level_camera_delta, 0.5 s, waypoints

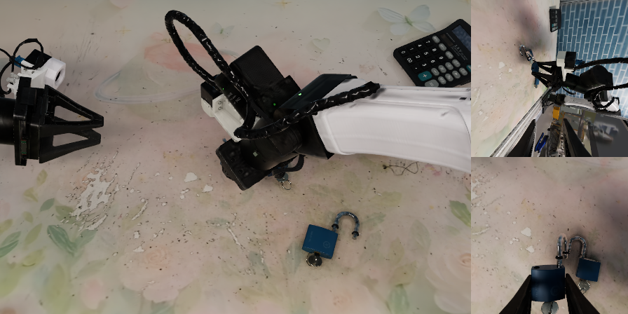R -3 645 419, -33 89 32, 76 5 65, 37. L -192 535 401, 94 32 10, 31 -95 5, 31. Camera 716, -1 83 56, 100 1 0

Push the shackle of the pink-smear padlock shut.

R516467486514462513463 L575510494500501500499
